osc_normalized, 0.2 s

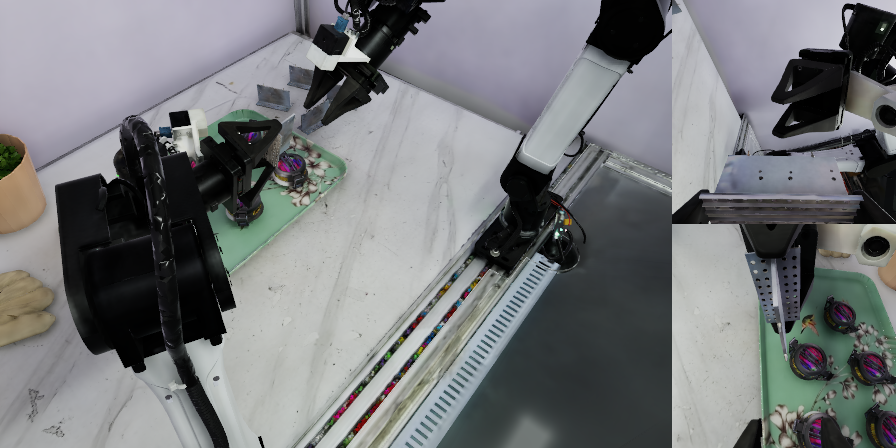R 285 -124 209, 19 76 -62, 97 -6 23, 33. L 288 -23 200, -8 -100 4, -28 6 96, 75. Camera -127 331 648, 43 -51 -75, -76 -65 1

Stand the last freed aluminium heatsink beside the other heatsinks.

[0.003, 0.028, -0.006, 0.005, -0.010, 0.020, 0.30, 0.000, 0.000, 0.000, 0.000, 0.000, 0.000, 0.25]
